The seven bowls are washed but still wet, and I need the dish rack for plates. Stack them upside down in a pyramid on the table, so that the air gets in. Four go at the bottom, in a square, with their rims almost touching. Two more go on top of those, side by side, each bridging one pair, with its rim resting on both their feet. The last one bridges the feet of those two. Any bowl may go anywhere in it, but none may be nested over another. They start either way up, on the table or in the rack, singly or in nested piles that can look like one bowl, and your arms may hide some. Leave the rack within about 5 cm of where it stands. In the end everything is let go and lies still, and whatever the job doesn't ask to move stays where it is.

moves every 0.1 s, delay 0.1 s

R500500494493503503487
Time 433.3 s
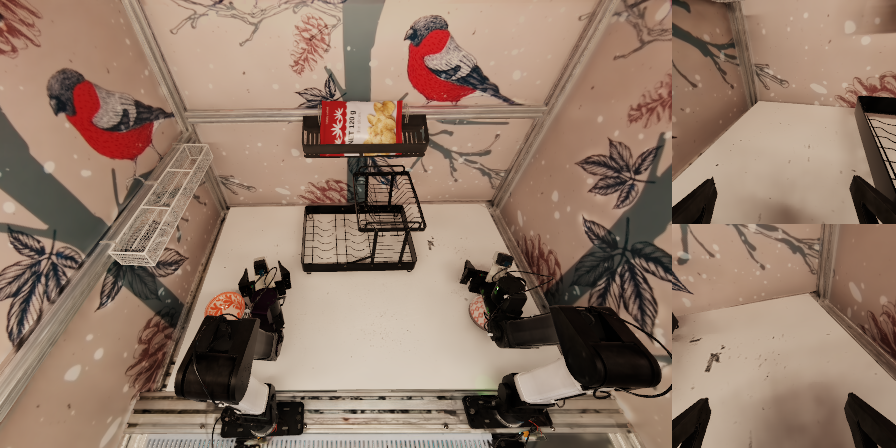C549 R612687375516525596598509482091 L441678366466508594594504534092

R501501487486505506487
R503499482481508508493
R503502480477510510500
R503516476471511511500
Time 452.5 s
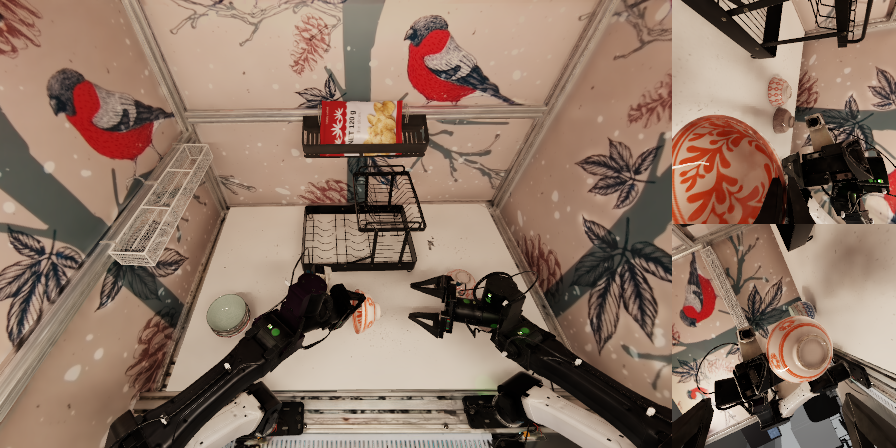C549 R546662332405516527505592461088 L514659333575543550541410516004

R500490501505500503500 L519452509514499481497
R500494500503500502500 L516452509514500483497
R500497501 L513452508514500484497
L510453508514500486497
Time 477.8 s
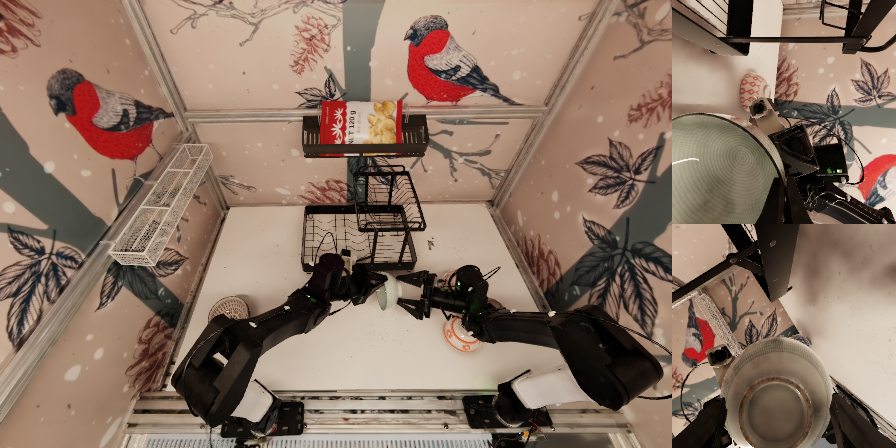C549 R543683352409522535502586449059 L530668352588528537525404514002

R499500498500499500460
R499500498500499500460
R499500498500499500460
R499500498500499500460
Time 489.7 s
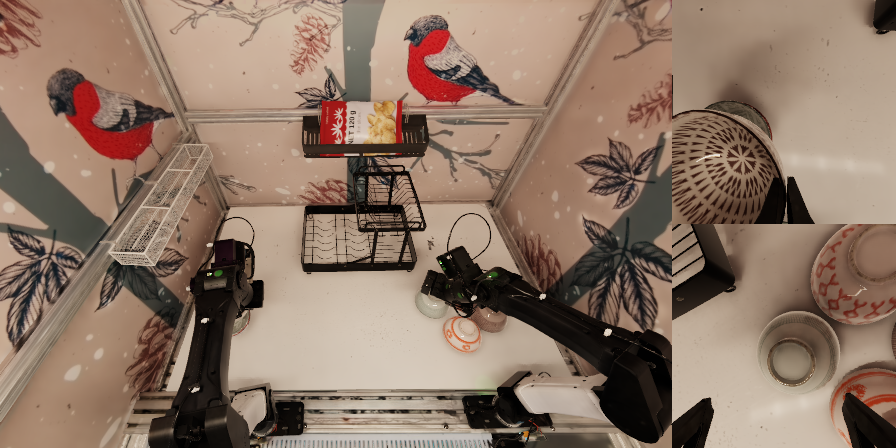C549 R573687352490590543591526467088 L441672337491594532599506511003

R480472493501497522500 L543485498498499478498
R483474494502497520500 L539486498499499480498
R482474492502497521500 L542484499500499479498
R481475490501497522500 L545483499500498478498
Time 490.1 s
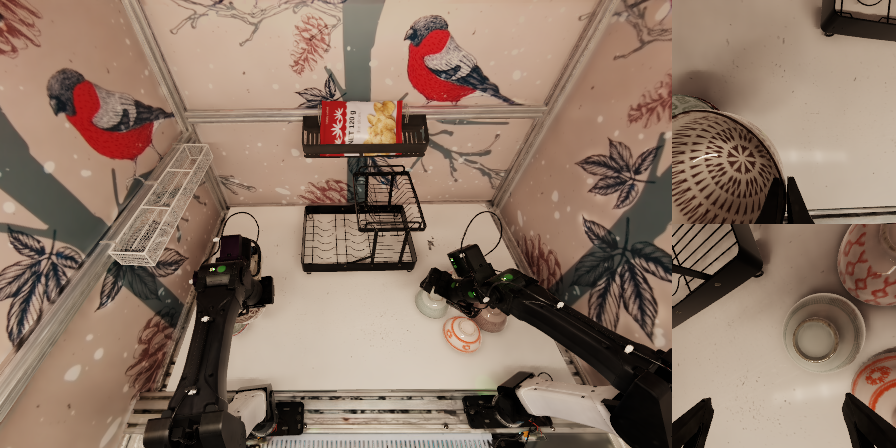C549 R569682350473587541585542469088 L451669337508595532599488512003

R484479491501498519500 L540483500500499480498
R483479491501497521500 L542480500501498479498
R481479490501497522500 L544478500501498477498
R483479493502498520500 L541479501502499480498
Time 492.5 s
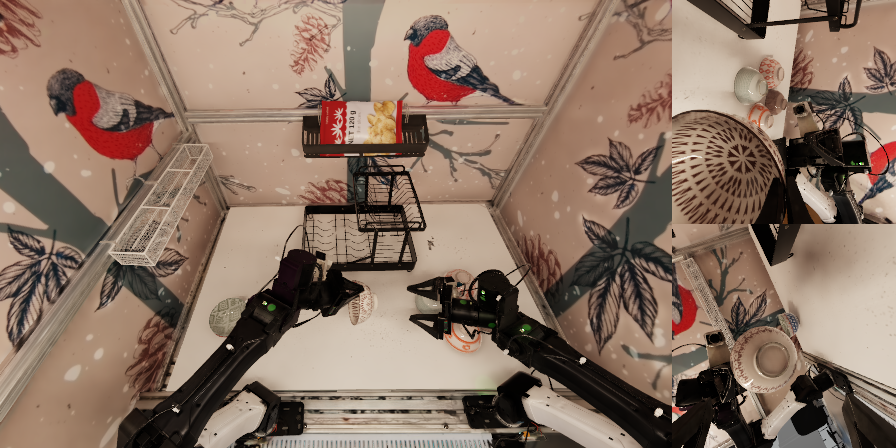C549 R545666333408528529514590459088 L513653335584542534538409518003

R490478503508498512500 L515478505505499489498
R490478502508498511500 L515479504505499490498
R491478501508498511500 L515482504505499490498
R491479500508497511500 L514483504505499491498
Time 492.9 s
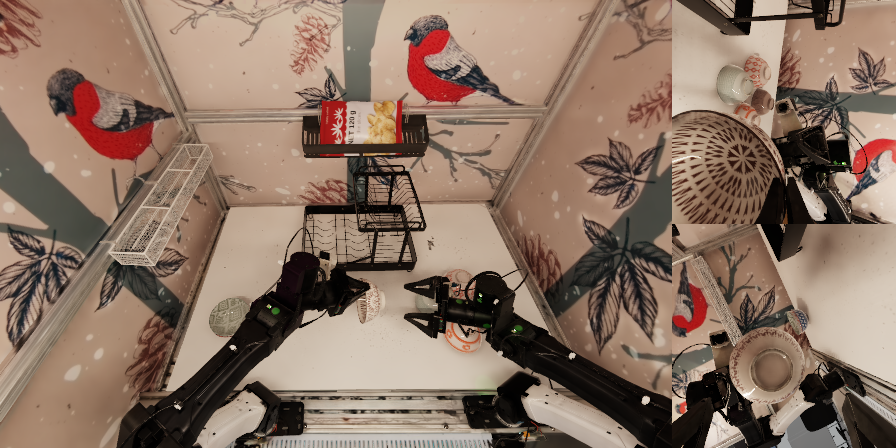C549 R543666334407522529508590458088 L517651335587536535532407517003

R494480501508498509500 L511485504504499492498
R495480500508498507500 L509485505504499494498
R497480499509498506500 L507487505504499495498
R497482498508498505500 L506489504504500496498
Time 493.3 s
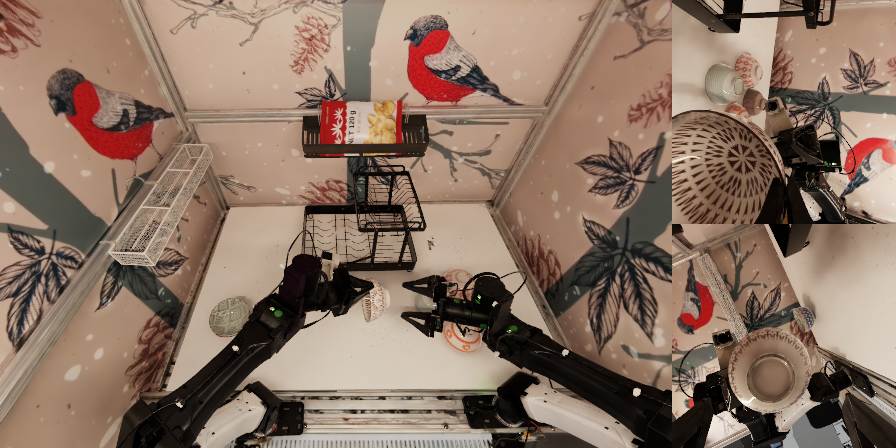C549 R542665334406518529505591459088 L518650336587532537528405516003

R497483498508498505500 L505490503504500497498
R498484498507498504500 L505490502503500497498
R498487498506498504500 L505492502503500497498
R499490498505499503500 L503493502502500498498
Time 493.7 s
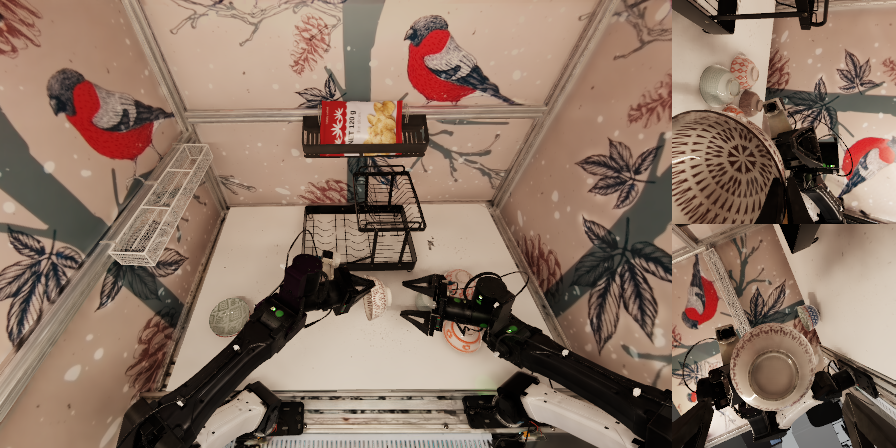C549 R541663334405515528503592461088 L519649336588530537526405515003

R500493499504499502500 L501495502
R500496499 L500497501
L500498500
hold
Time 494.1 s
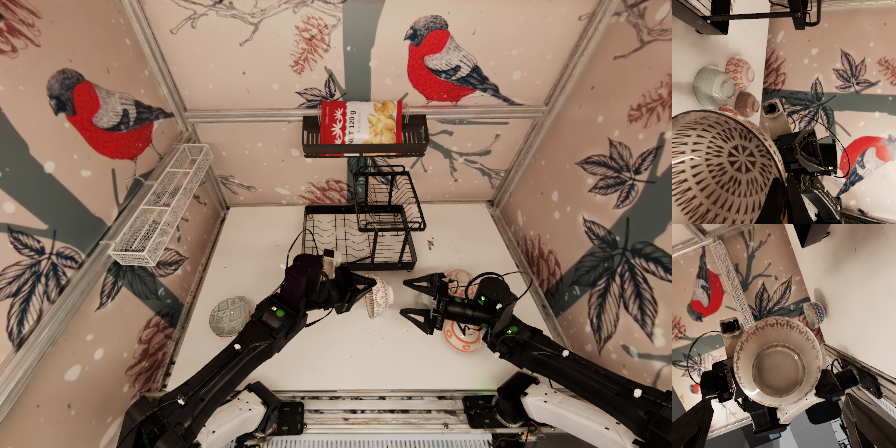C549 R541661334405512528501594465088 L519648337588529537525404514003

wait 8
R493502503
R487503505499499500500
R483503507
R487498508
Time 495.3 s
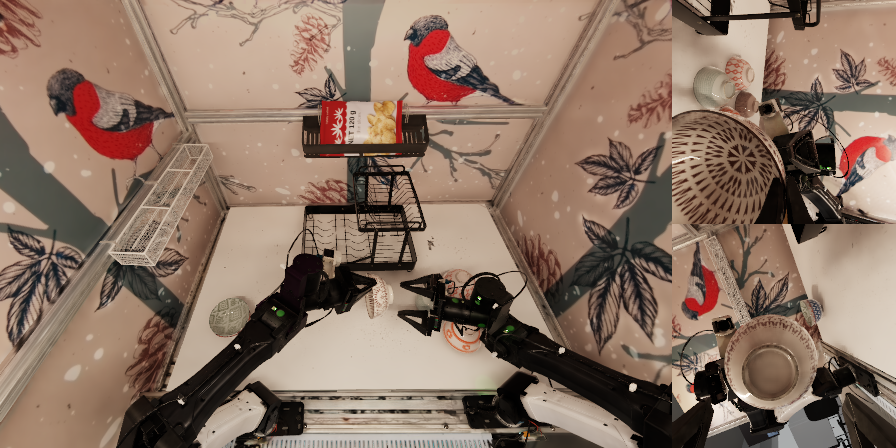C549 R539663333404514525504593463088 L519648337588528538525404514003

R489490510503501503500
R490486511504502504500
R488487511503502504500
R488487510502501504500
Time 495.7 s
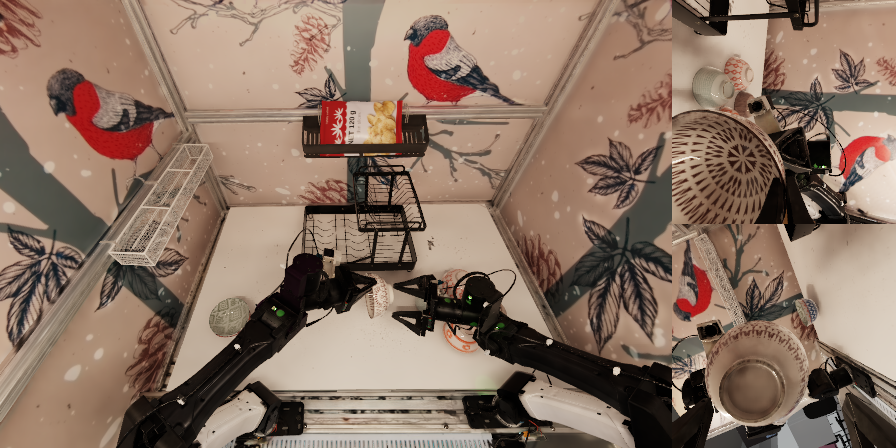C549 R535665334404515523505593463088 L519647337588528538525404513003

R490487510502502504500
R491487510502502504500
R490488509502502504500
R492488509502501503500
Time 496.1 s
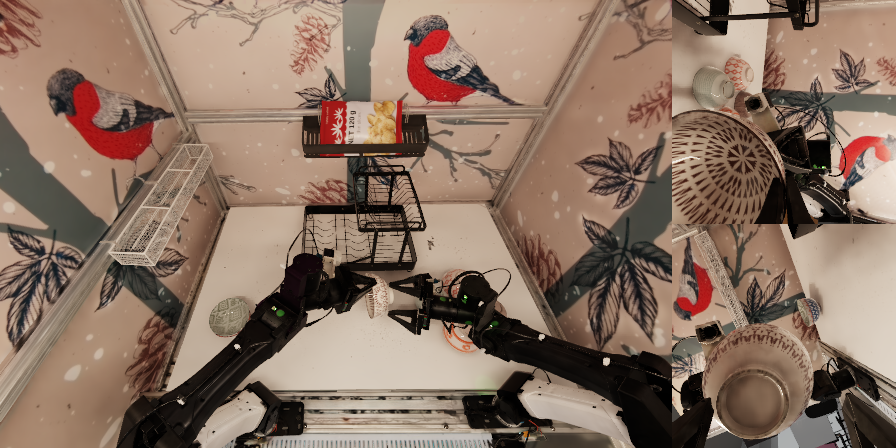C549 R533665335404513523504593463088 L519647337588528538525404513003

R494488509502502503500
R496488508502502503500
R497489507501502503500
R497491507
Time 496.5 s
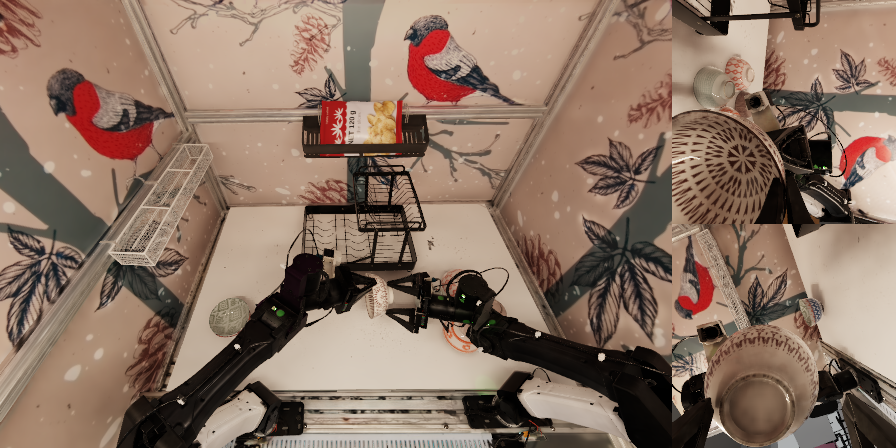C549 R532664335403512523503593464088 L519648337588529538525404514003

R497491506
R497492505
R498494503
R499498502
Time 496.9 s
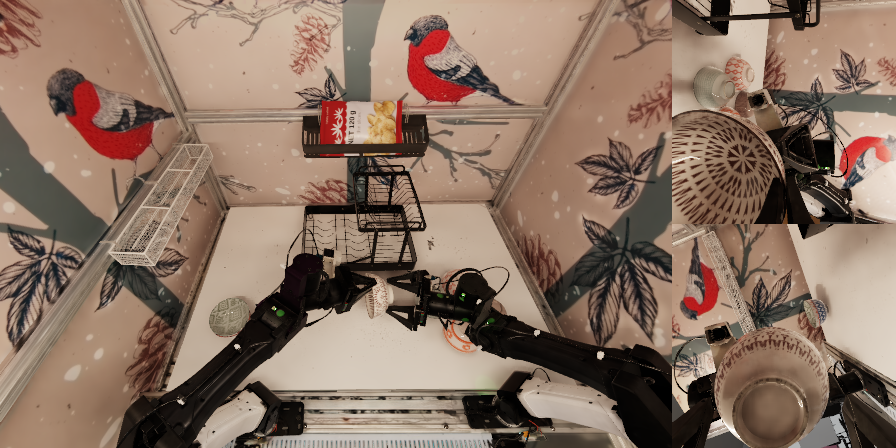C549 R531662337404510524501594465088 L519648337588529538525404514003

hold
hold
hold
hold
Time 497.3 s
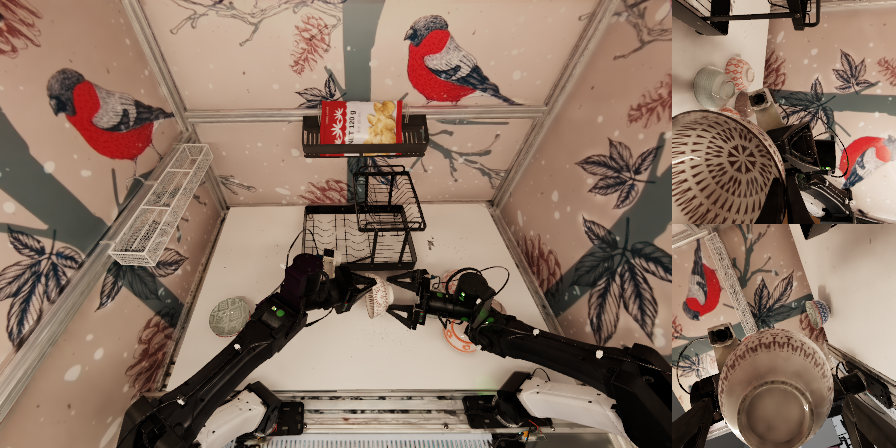C549 R531662337404510525501593464088 L519648337588529538525404514003

R500500499500500499460
R500500500500500499460
R500500500500500499460
R499500497501498500460 L502498499
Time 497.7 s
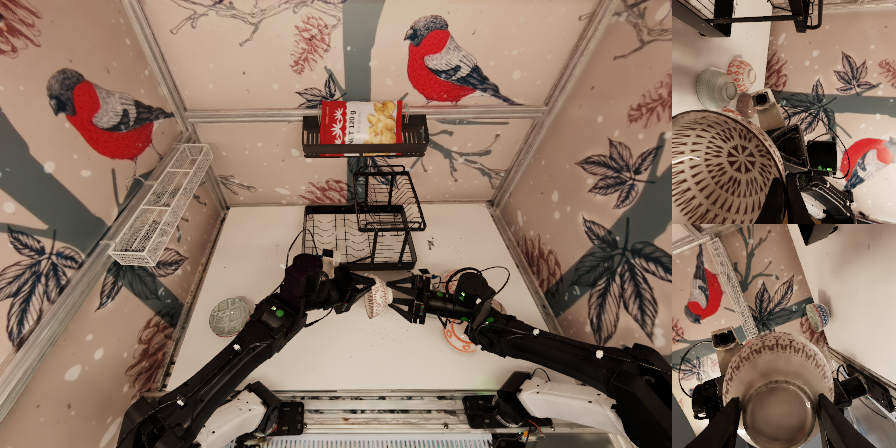C549 R531662338404511527500593464049 L519648337588529538526404514003

R499500497501498500460 L502499499
R499500497501498500460 L502499499
R499500497501498500460 L502499499
R499499497 L502499499
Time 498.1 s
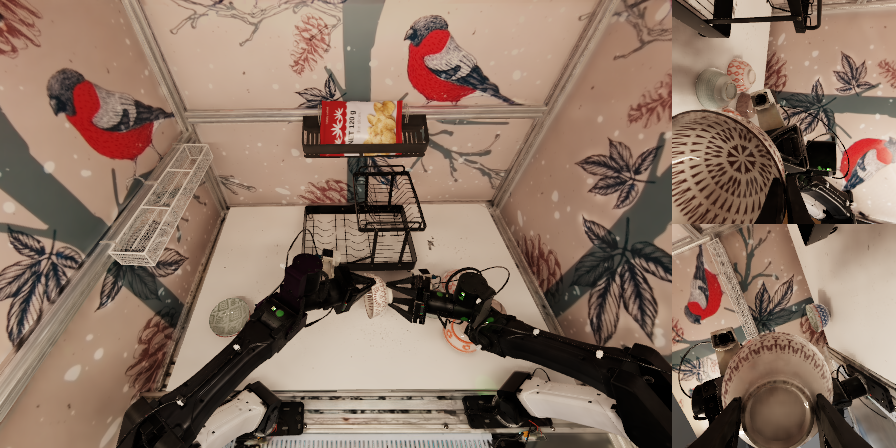C549 R532662338404511527500593464048 L519648337588529538526404514003

R499499497 L502499499
R499500497 L502499499
R499499497 L502499499
R499499497 L502499499
R499500497 L501499499
R500500497 L501499499
R500500497 L501499499
R500499497 L501499499
R499500497 L501499499
R499500497
R500500497
R499500497
R499500497 L501499499500501499524
R499500497 L501499500500501499524
L500501501500500500517
R502501506498504500490 L496506505499496502500
R503502507497504500490 L495506506499495503500
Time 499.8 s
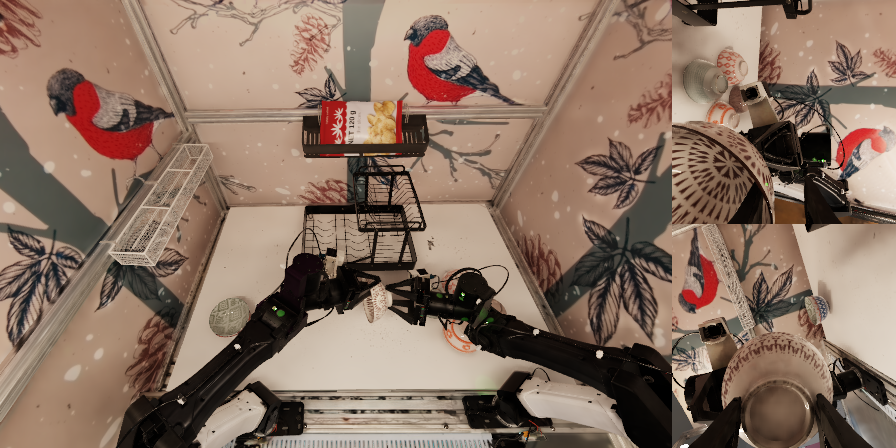C549 R531662336403510522502594467048 L521646335590526534523403511026

R503502507497504500490 L495506506499495503500
R512502508497505491490 L486504504499496502500
R522502509497506483490 L476503501499496502500
R527494509498507476490 L464505497498498509512
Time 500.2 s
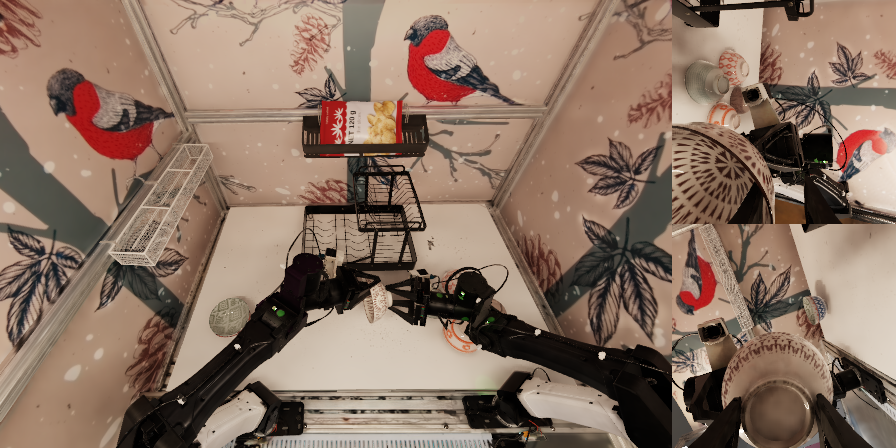C549 R531662336403513522505594466048 L519646336590526536523403512026

R527491509498506473490 L457510491497501517512
R520501506497505476490 L467516488494504518507
R526519510495505474490 L468524485493506521500
R533532513494506472490 L465535483491508524500
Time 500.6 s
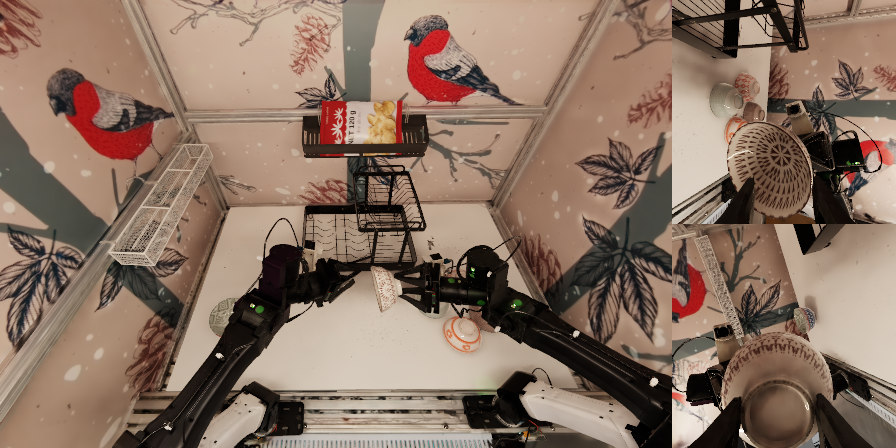C549 R537653338408531525523592468048 L507643338584535541534406510038

R530527514495506476490 L469533485491507521500
R530524514497505476490 L467535484490507522500
R532524513498504475490 L466537482490508523500
R529520513499504479490 L471531483491507519500
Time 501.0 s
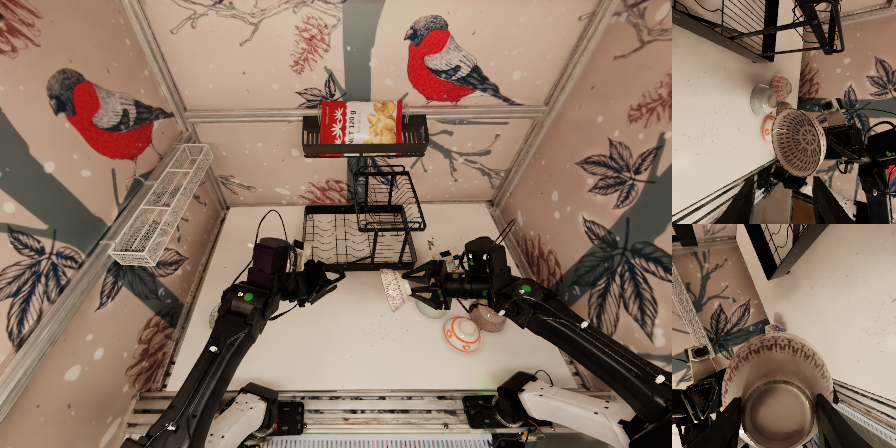C549 R544657342418549528539585465048 L497648338577551539550415513038

R531521514499504477490 L468532483491506520500
R533522514499504475490 L465534483491506522500
R529519513499504478490 L468529486492505520500
R532520514499504477490 L466530486492505521500
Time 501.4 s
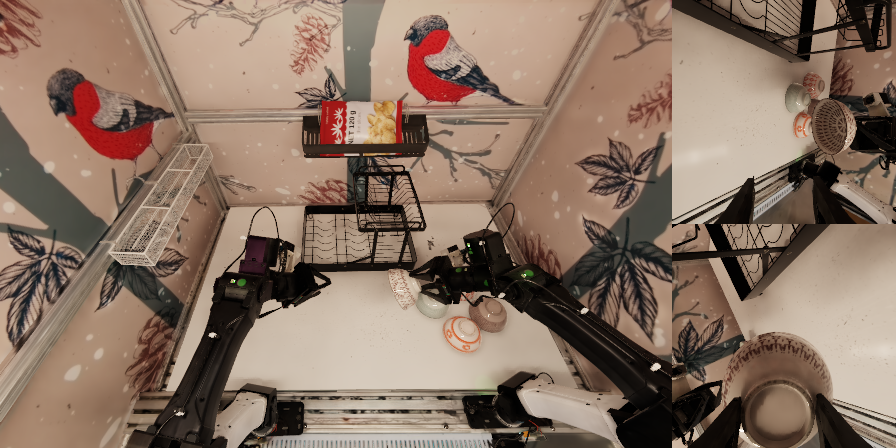C549 R551661346429564530554576464048 L488655338567566535565426514038

R534521514498504475490 L463531484492505523500
R531518513499504479490 L467527485492504520500
R533518514499504477490 L465528485491504521500
R536519513499505475490 L463529486491505522500
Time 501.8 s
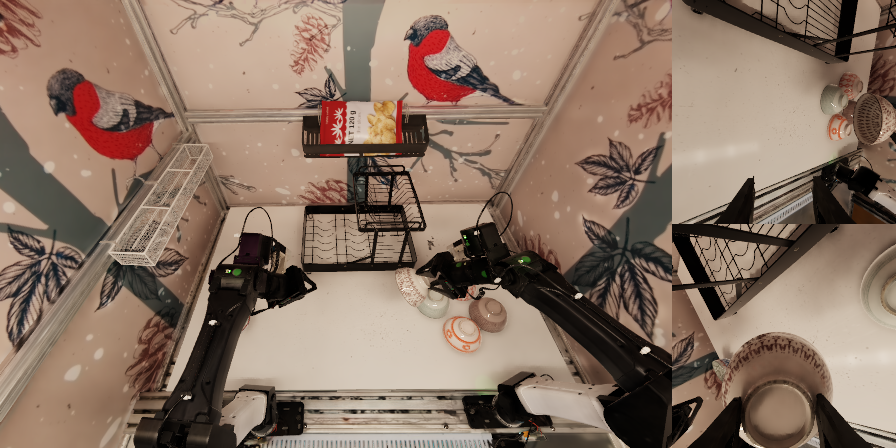C549 R558665350443576531567564463048 L479661338554578532578439515038

R532516513499504478490 L467525486491504519500
R535517514499505477490 L465526486491504521500
R539519514498505475490 L462526485491504522500
R534516513499505478490 L466523486491503519500
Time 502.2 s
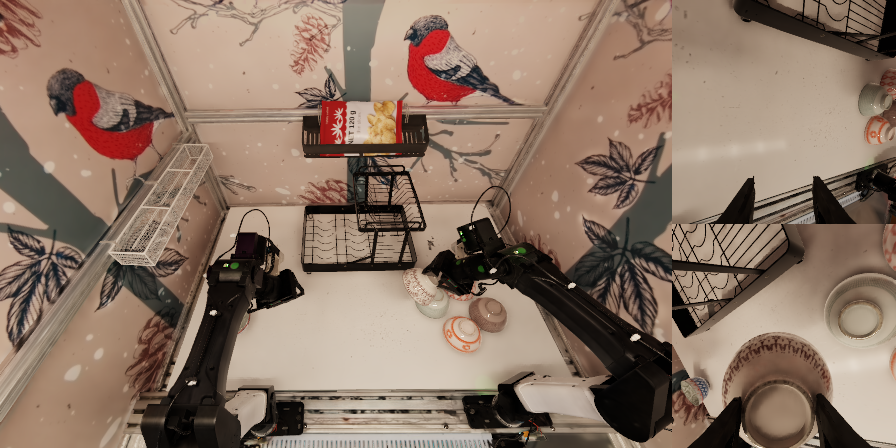C549 R565669354461586532578549461048 L468668339537588529590458514038

R536516514499505476490 L464525485491503520500
R539516514499505474490 L461527484490504522500
R535513513499505477490 L467525483490503519500
R538514513499505475490 L464530483488503521500
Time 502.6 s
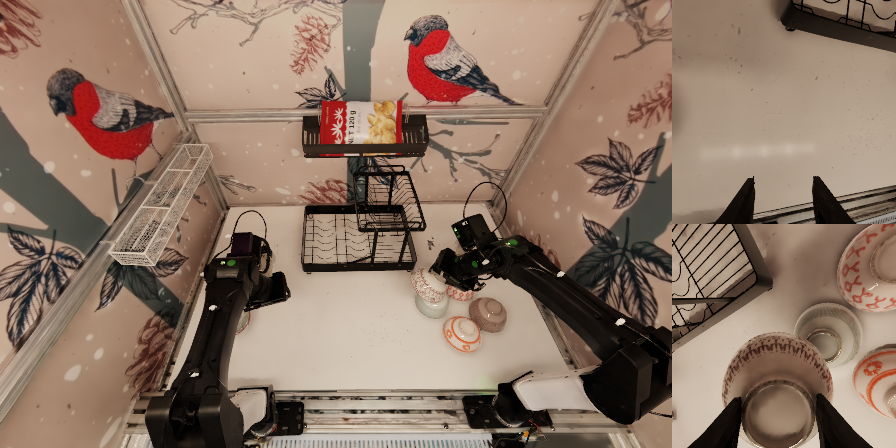C549 R572673359479592533585534460048 L458672339520594527596475513038

R541515513498506473490 L461532484488503522500
R537512512499506476490 L466528484489502519500
R538513512499506476490 L465528484490502519500
R538511510499505477490 L467525485490502518500
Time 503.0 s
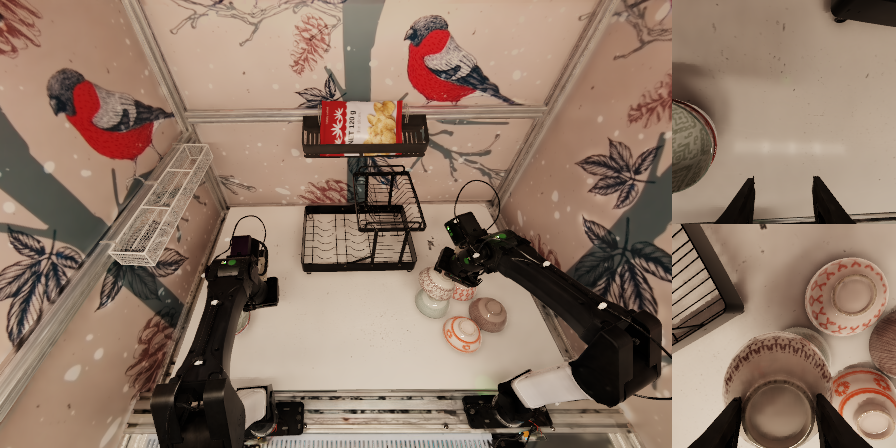C549 R577676362495594533589520459048 L450678339506597524599491512038

R537510511499505477490 L467525485490502518500
R532508508499505481490 L474520485490501514500
R526504505499504486490 L478518484491502513500
R521500502499504489490 L481516484491501511500
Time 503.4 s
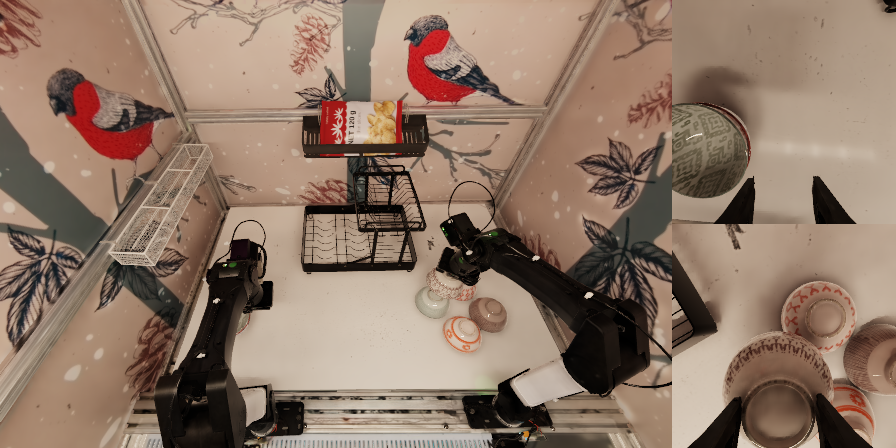C549 R583679365509594533590507457048 L443683340491597523599506511038

R517500501499504491490 L482517482490501510500
R515501500499503492490 L484516482490500509500
R515502499498503493490 L485516482490500508500
R514502499498503493490 L487515482490500508500
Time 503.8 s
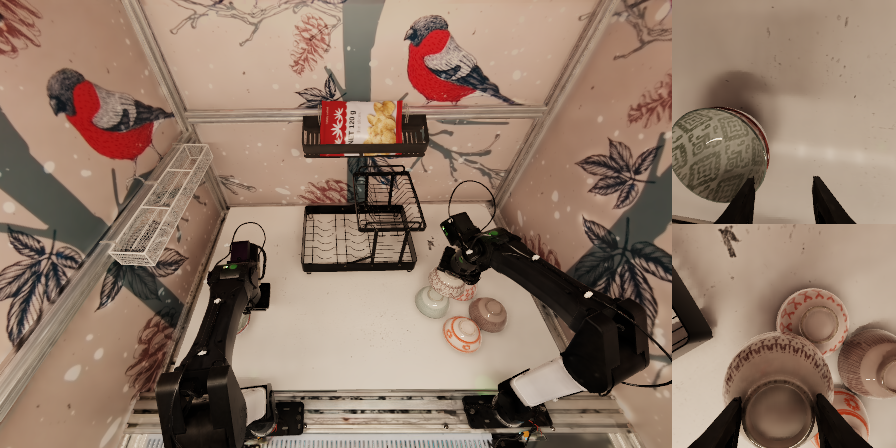C549 R584678365512593534590504457048 L439685340483596522598515511038

R512502499498503494490 L487515482490500507500
R509501499499502496490 L487515481490500507500
R505500499 L490514481490500506500
R503499500 L493513481490500504500
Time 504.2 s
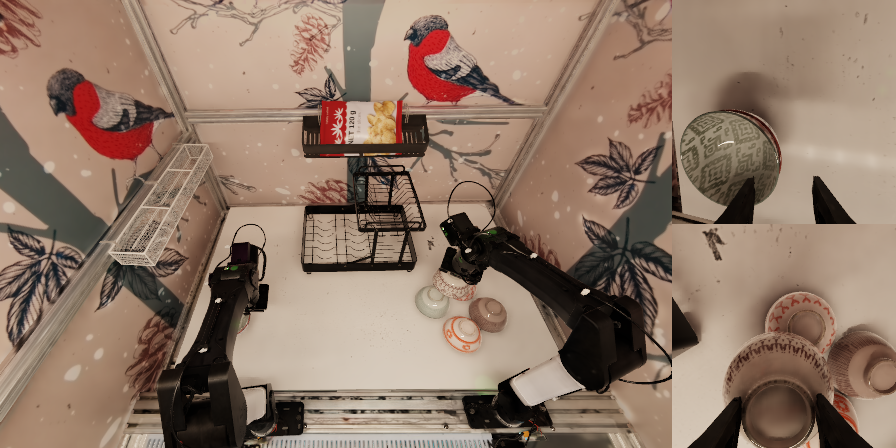C549 R587679365517593532589499455048 L436686341477595522597521510038

L495511481490500503500
L497511480490500502500
L497511480490500501500
L498511480490500501500
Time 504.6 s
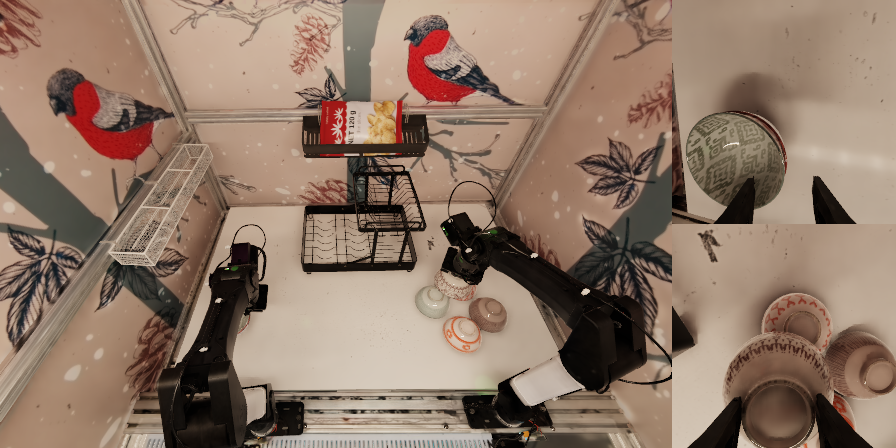C549 R588679365518593532589498455048 L435687341475594522597523510038

L498510481490500501500
L499506485493500500500
L499503490495500500500
L500501495
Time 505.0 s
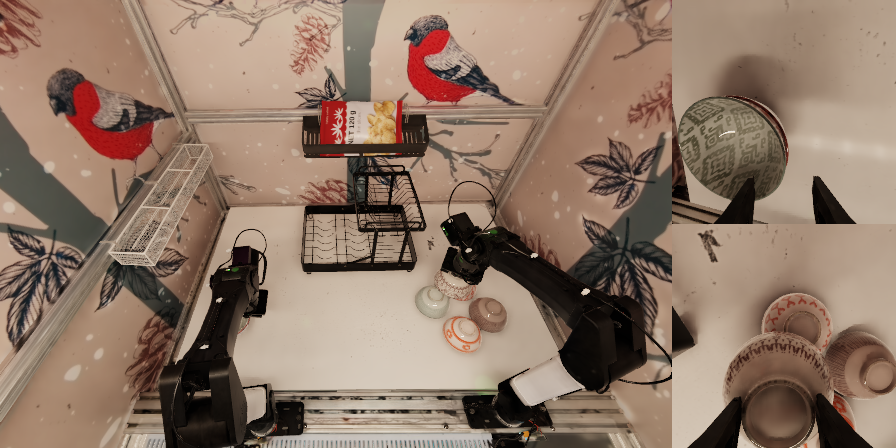C549 R588679365518593532589498455048 L434689336475596514597524508038

hold
hold
hold
hold
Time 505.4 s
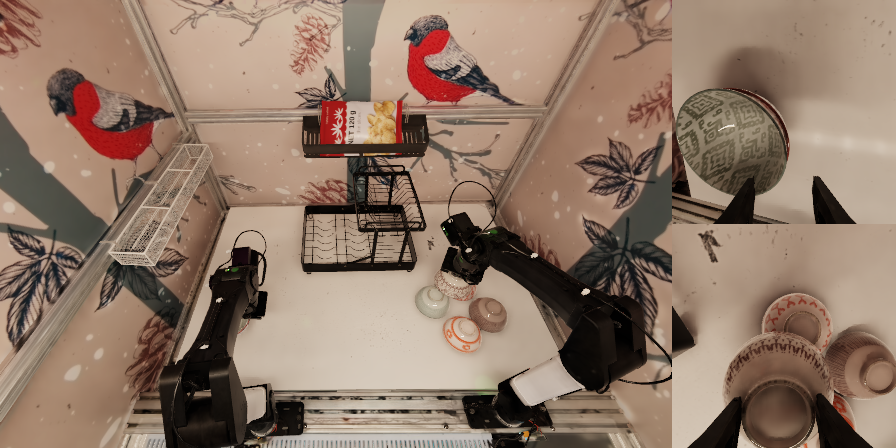C549 R588679365518593532589498454048 L434689336475596513597524508038

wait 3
R499505500 L499505503
R499509500 L497510504
R499512500 L497514505
R499515498 L496514504
R500515496 L497510505
R500515496 L497508506
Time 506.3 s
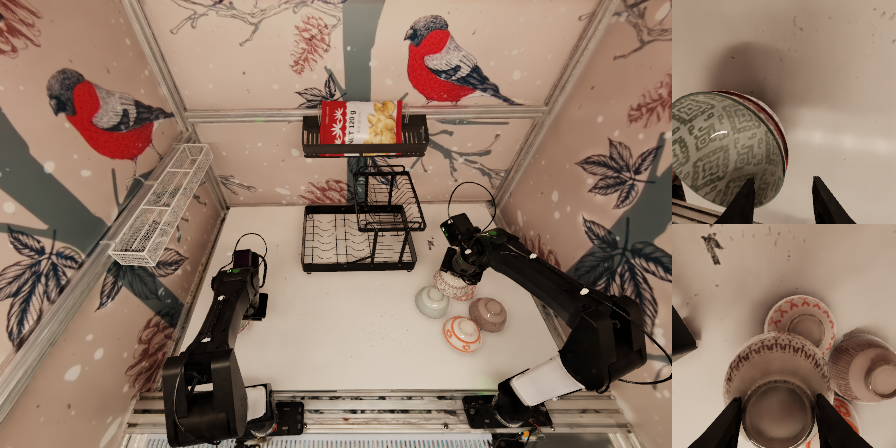C549 R587680366518593533589499454048 L434693336475596512597524508038

R500515497 L497508506
R500515497 L497509505
R500515497 L497509505
R500513497 L498506504
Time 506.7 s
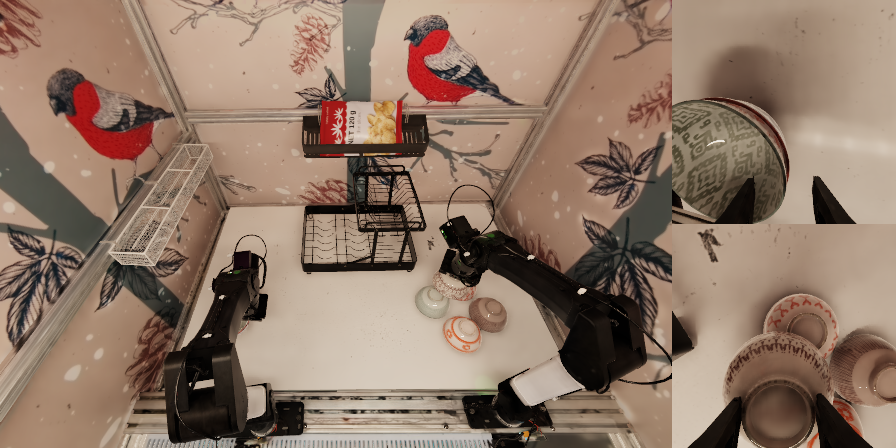C549 R587682366518593534589500454048 L433696337475596512597525508038

R500511496 L498504504
R500510496 L499502503
R500510496 L499501502
R500510495
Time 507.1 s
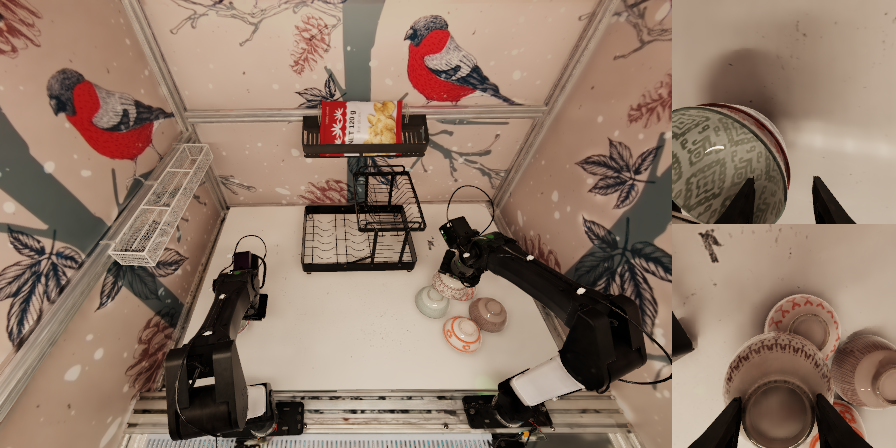C549 R587682366517592534589500454048 L433696337474596513597525508038

R500510495
R500509496
R500505498
R499503499
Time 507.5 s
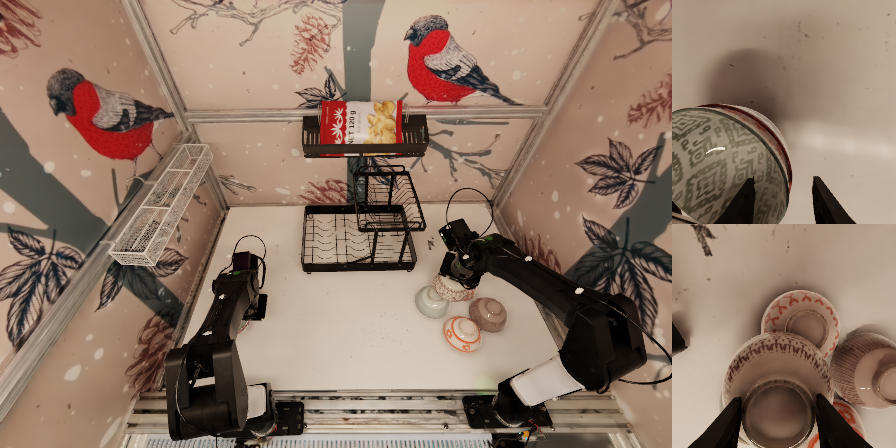C549 R587684365518593533589499454048 L432697337474596513597525508038

R500503499
R500503499
R500503498
R500503498
